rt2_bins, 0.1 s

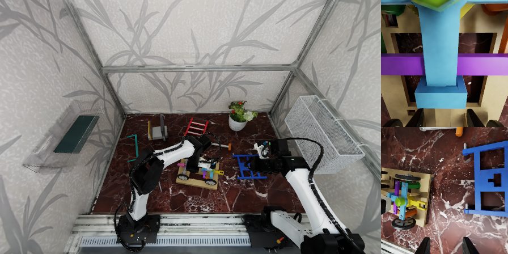R 224 -236 168, 38 41 -83, -2 -89 -45, 33. L 263 38 62, 2 0 -100, -98 19 -2, 43. Camera -119 46 888, 64 1 -77, 0 -100 -1

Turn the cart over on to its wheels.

0 128 128 128 128 128 128 164 128 128 127 127 129 128 160
